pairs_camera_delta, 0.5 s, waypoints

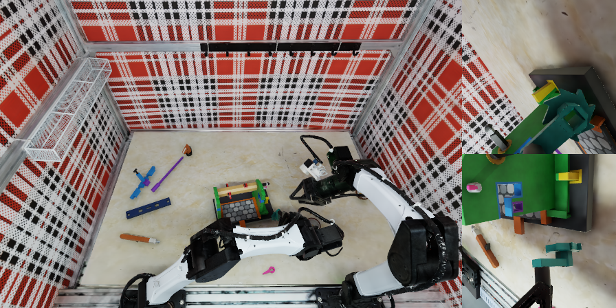R 225 150 813, -69 42 59, 72 34 60, 46. L 182 215 829, -9 -23 97, -41 89 17, 15. Camera 886, 0 -64 -77

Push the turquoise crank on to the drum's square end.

R: position x=-32 y=+19 z=-28 rotation rx=-47.0 ry=+7.1 rz=+20.7 grip=+1 | L: position x=-87 y=+6 z=-78 rotation rx=-26.1 ry=+4.6 rz=-31.6 grip=-15
